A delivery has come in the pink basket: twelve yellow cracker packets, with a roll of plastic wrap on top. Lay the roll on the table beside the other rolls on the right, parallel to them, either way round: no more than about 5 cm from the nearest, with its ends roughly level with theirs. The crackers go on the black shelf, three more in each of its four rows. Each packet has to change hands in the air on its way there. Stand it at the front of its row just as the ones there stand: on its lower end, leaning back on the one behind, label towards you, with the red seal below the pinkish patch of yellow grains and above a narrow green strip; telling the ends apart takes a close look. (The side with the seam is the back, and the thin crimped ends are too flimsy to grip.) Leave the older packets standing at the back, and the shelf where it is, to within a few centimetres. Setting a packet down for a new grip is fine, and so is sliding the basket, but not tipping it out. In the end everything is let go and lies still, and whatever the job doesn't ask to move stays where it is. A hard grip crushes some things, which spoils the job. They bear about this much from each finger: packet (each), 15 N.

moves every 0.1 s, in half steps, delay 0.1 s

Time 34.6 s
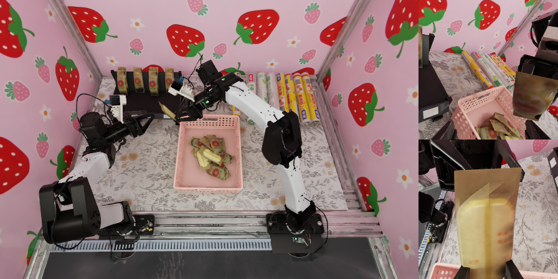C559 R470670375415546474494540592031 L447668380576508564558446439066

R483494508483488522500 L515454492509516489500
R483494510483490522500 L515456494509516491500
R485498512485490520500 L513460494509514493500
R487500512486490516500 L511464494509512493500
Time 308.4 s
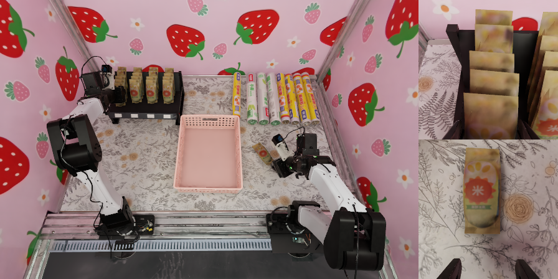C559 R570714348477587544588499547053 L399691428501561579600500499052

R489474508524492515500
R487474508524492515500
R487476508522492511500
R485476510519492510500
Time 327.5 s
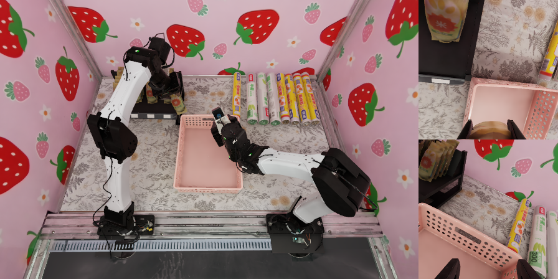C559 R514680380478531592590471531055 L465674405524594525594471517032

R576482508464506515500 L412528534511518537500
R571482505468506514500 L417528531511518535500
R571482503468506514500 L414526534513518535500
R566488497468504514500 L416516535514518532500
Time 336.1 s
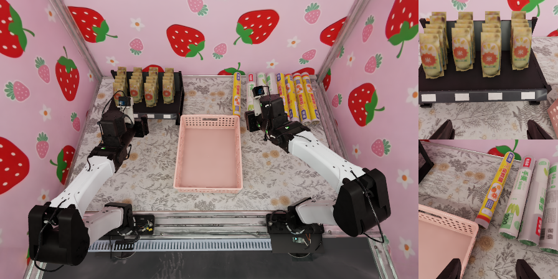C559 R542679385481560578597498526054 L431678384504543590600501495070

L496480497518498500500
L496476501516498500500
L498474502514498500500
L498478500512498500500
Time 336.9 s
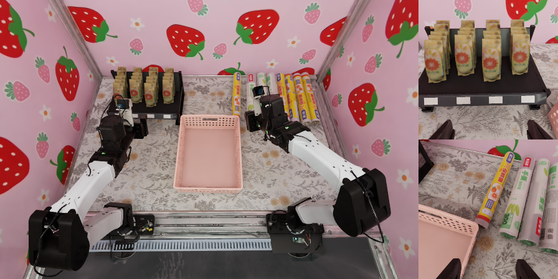C559 R542679385481560578597498526054 L430677384504537593600501495070

hold
hold
hold
hold
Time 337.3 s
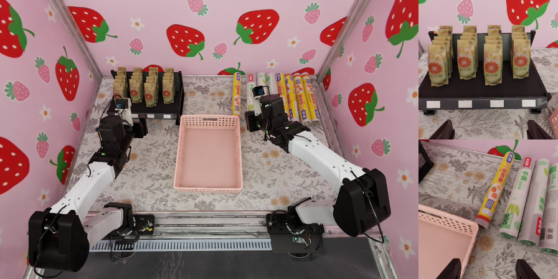C559 R542679385481560578597498526054 L430675384503535594600501496070

hold
hold
hold
hold
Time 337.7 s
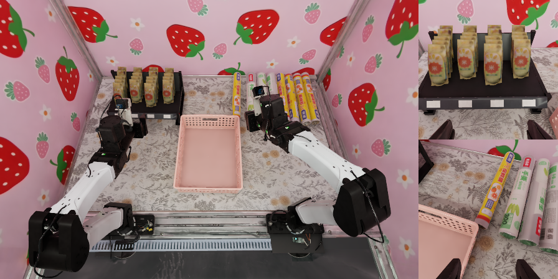C559 R542679385481560578597498526054 L430676384503535594600501496070

hold
hold
hold
hold
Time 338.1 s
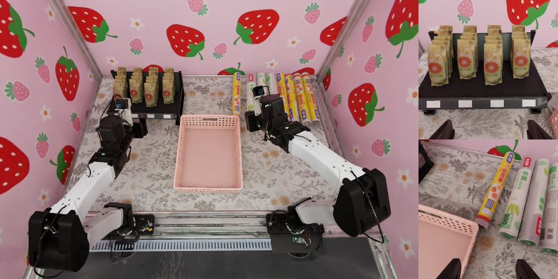C559 R542679385481560578597498526054 L430675384503535594600501496070

hold
hold
hold
hold
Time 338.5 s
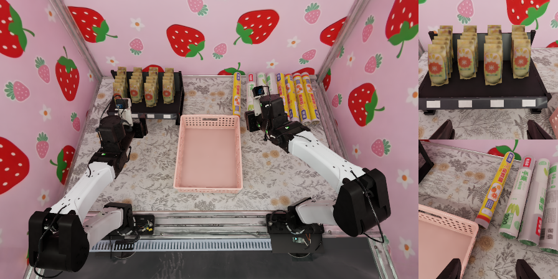C559 R542679385481560578597498526054 L430675384503535594600501496070

done
